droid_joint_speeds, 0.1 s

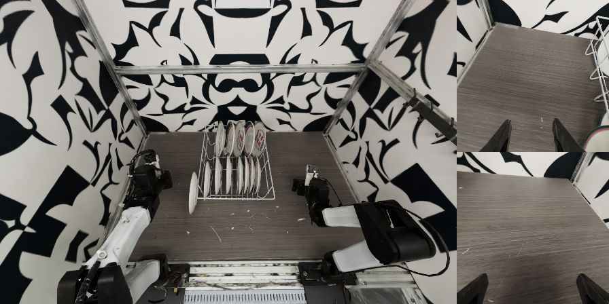R joints 6 91 19 45 17 0, 369 -317 66, 87 -21 -44, -16 -98 14, 90. L joints 7 65 35 -1 0 -6, 353 339 150, 83 8 -56, 15 -98 9, 43. Camera -53 68 803, 63 -1 -78, -1 -100 1

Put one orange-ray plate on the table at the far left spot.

[0.00, 0.00, 0.00, 0.00, 0.00, 0.00, 0.00, 0.01, -0.10, 0.60, -1.10, 0.31, 0.09, 0.63]
